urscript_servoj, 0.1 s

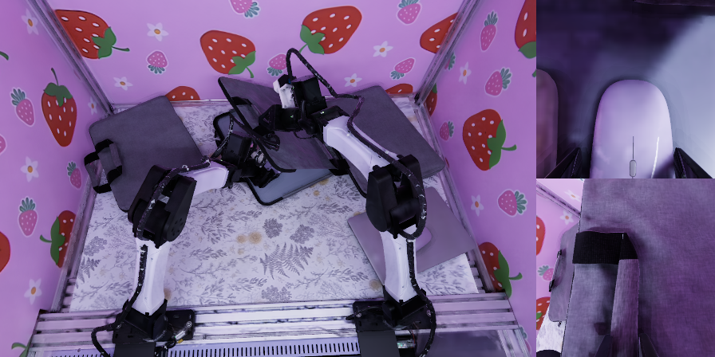R joints 24 124 106 -20 -27 27, 517 -1 186, 46 70 -55, 34 -71 -61, 20. L joints -28 128 80 1 22 22, 455 -10 22, 38 -63 -68, -85 -52 0, 69. Camera -89 5 910, 49 -1 -87, -4 -100 -2
servoj([0.4138, 2.1572, 1.8470, -0.3533, -0.4718, 0.4731]) # right
rq_move(202) # right
servoj([-0.4957, 2.2419, 1.4025, 0.0210, 0.3784, 0.3765]) # left
rq_move(67) # left

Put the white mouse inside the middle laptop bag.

servoj([0.4139, 2.1657, 1.8639, -0.3644, -0.4993, 0.4685]) # right
rq_move(255) # right
servoj([-0.5119, 2.2524, 1.4094, 0.0064, 0.3715, 0.3772]) # left
rq_move(69) # left
